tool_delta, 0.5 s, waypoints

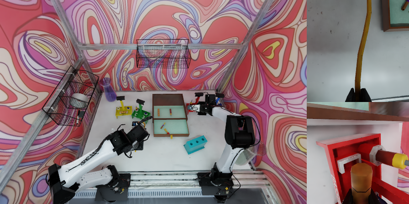R 343 812 612, -17 75 64, 6 -64 77, 19. L -103 719 287, 7 91 41, 100 -5 -4, 6. Camera 885, -1 77 64, 100 1 0

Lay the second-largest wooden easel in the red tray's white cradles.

R491501499501500500494 L500500500500500500494
